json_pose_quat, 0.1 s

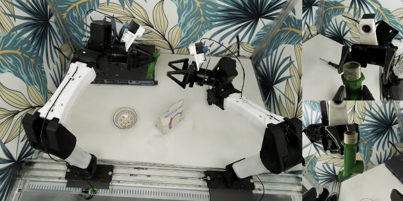R 323 -15 347, 15 99 9, 89 -9 -44, 93. L 338 61 386, 16 -96 -22, -91 -23 35, 24. Camera -131 46 869, 52 1 -86, 5 -100 2
{"right": {"position": [0.323, -0.015, 0.347], "rotation": [0.596, -0.597, -0.314, -0.436], "gripper": 0.093}, "left": {"position": [0.338, 0.061, 0.386], "rotation": [0.485, 0.678, -0.384, 0.396], "gripper": 0.024}}

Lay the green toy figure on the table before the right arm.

{"right": {"rotation": [0.595, -0.598, -0.314, -0.436]}, "left": {"position": [0.338, 0.060, 0.391], "rotation": [0.484, 0.674, -0.386, 0.403], "gripper": 0.005}}
